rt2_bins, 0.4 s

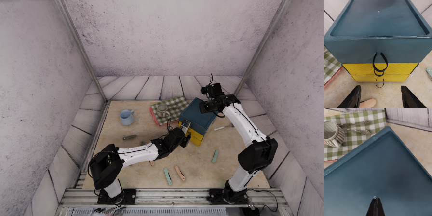R 434 -196 263, 55 14 -82, 24 -97 0, 2. L 299 -81 200, 70 -58 -42, -64 -77 0, 51. Camera -129 57 903, 66 0 -75, 0 -100 0

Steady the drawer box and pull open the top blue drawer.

0 127 128 111 127 130 127 249 153 104 122 127 127 126 119
